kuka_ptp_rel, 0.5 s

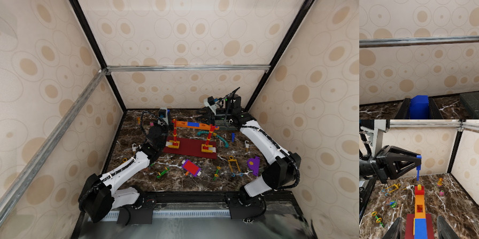R joints 20 90 86 -22 -59 -22, 344 -40 372, 17 96 -21, 99 -17 -1, 40. L joints -36 68 47 30 -28 5, 364 127 373, 98 -16 12, -16 -99 -2, 19. Camera -126 71 897, 65 -2 -76, -2 -100 0

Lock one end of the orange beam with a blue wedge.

R: PTP_REL {A1 0.00, A2 0.00, A3 0.00, A4 0.00, A5 0.00, A6 -0.06}
R: GRIP(40.8)
L: PTP_REL {A1 -0.19, A2 2.07, A3 0.21, A4 1.12, A5 -0.21, A6 0.23}
L: GRIP(7.4)
